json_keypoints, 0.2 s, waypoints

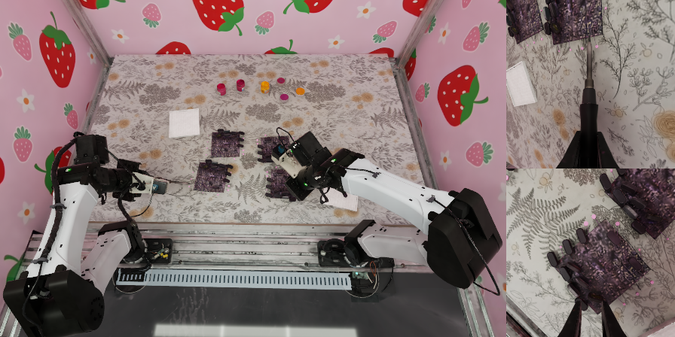R 182 -135 66, 26 29 -92, 73 -69 -1, 20. L 180 277 92, 42 -30 -86, -86 16 -48, 15. Camera -168 -40 832, 46 2 -89, 2 -100 -2
{"right": {"points": [150.3, -170.1, 176.1, 167.1, -121.2, 66.0, 196.4, -149.0, 65.5]}, "left": {"points": [130.2, 312.8, 194.6, 165.4, 279.6, 83.5, 195.3, 274.0, 100.0]}}

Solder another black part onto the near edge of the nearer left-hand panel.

{"right": {"points": [142.1, -210.4, 180.1, 166.1, -164.8, 69.9, 191.6, -196.5, 69.8]}, "left": {"points": [130.6, 312.5, 195.1, 172.3, 278.5, 87.4, 189.6, 275.2, 97.0]}}
